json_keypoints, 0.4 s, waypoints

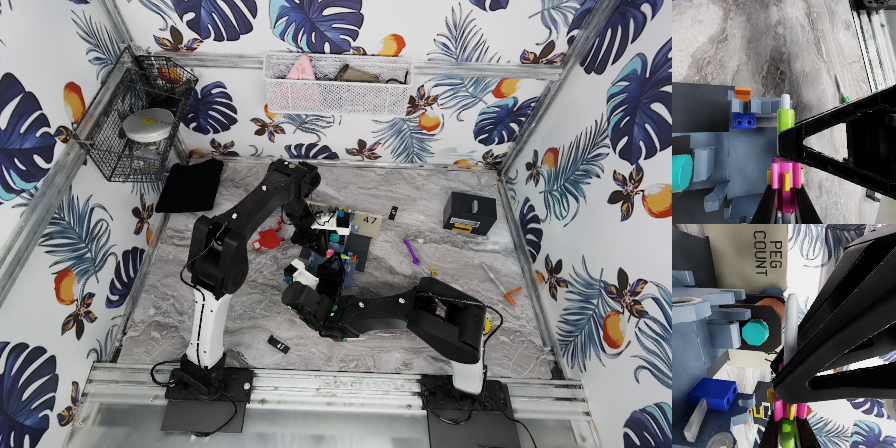R 290 12 145, 97 -19 -15, 15 -3 99, 10. L 308 48 149, -34 -46 -82, -94 19 28, 10. Camera -144 17 936, 56 0 -83, 3 -100 2
{"right": {"points": [173.3, 35.4, 162.7, 287.4, 12.5, 129.7, 291.9, 11.6, 159.6]}, "left": {"points": [348.4, 103.8, 247.5, 293.3, 51.0, 153.6, 321.9, 45.2, 145.0]}}

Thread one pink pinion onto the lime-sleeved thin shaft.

{"right": {"points": [173.1, 35.2, 163.2, 286.1, 13.3, 122.8, 292.8, 11.5, 166.1]}, "left": {"points": [349.4, 106.3, 247.6, 295.8, 52.8, 153.7, 319.4, 48.1, 146.3]}}
